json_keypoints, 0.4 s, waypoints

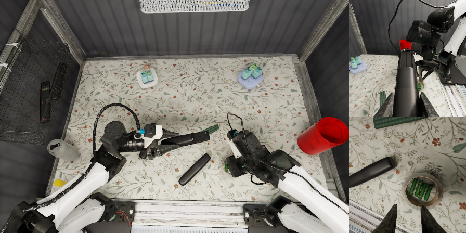R 172 -164 95, 23 27 -93, 35 -92 -19, 31. L 209 39 240, 9 -99 -6, -100 -8 -2, 33. Camera -1 -3 868, 42 7 -90, 2 -100 -6
{"right": {"points": [144.4, -197.0, 206.7, 162.8, -140.9, 99.2, 180.4, -187.4, 89.9]}, "left": {"points": [198.5, 158.4, 247.6, 182.3, 36.8, 239.4, 235.0, 41.3, 240.4]}}

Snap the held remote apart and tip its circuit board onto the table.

{"right": {"points": [143.6, -202.4, 225.7, 162.6, -111.6, 143.8, 199.2, -156.3, 125.3]}, "left": {"points": [199.4, 160.7, 246.7, 192.6, 40.6, 239.8, 212.6, 41.2, 240.0]}}
